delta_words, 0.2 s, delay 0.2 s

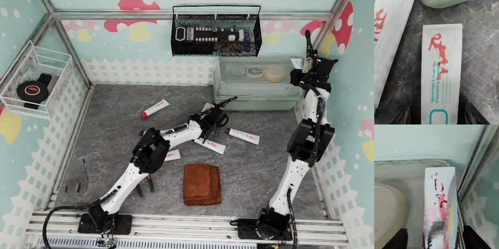R 514 746 783, 6 49 87, 100 -1 -7, 61. L 121 956 624, 20 80 56, 94 0 -34, 53. Camera 970, 0 83 56, 100 0 0

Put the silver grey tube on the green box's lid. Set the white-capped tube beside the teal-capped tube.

R left 8 up 32 near 12 tipaway 1 close 1 L up 65 near 2 tipaway 2 tipright 3 open 1
